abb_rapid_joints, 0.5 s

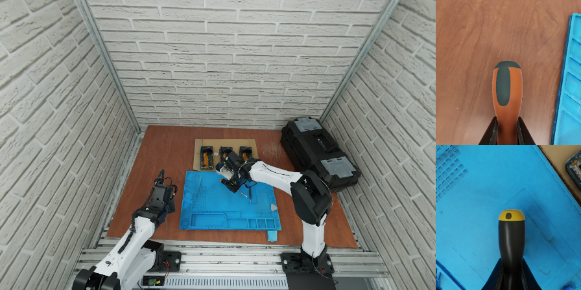R joints 43 114 83 -43 -3 -10, 316 -6 54, 17 22 -96, 79 -61 0, 18. L joints -11 50 22 -30 -15 -21, 223 303 61, 55 16 -82, 25 -97 -2, 21. Camera -123 71 894, 64 -1 -77, 1 -100 2
T_ROB_R: MoveAbsJ [43.0,113.8,82.8,-42.9,-2.6,-9.8], vmax, fine, tool0;
T_ROB_R: g_MoveTo 18.1;
T_ROB_L: MoveAbsJ [-11.4,50.1,22.0,-29.9,-15.3,-21.3], vmax, fine, tool0;
T_ROB_L: g_MoveTo 20.5;

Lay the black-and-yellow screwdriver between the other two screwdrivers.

T_ROB_R: MoveAbsJ [37.3,100.3,70.3,-38.7,3.7,9.0], vmax, fine, tool0;
T_ROB_R: g_MoveTo 0.0;
T_ROB_L: g_MoveTo 0.0;
